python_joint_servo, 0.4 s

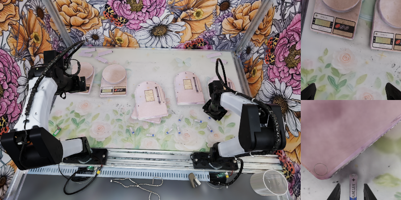R joints 2 84 38 -37 9 45, 239 -323 22, 14 -16 -98, -68 -73 2, 31. L joints 12 69 64 -60 0 1, 266 362 194, 40 8 -91, 20 -98 0, 92. Camera -167 -12 842, 51 2 -86, 4 -100 0
right.servo_j([0.038, 1.470, 0.669, -0.645, 0.164, 0.777])
right.gripper.move(0.031)
left.servo_j([0.214, 1.210, 1.114, -1.053, 0.005, 0.012])
left.gripper.move(0.092)

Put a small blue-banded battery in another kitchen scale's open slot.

right.servo_j([0.040, 1.490, 0.630, -0.600, 0.163, 0.782])
right.gripper.move(0.030)
left.gripper.move(0.093)
